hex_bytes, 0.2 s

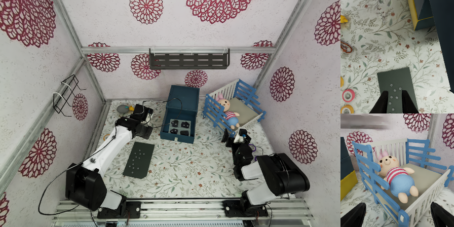R 368 739 478, 14 4 99, 99 1 -14, 94. L -135 702 456, 8 88 47, 92 12 -37, 20. Camera 882, 0 77 64, 100 0 0

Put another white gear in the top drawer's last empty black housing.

80080080080080080000061480198576075A979C6F
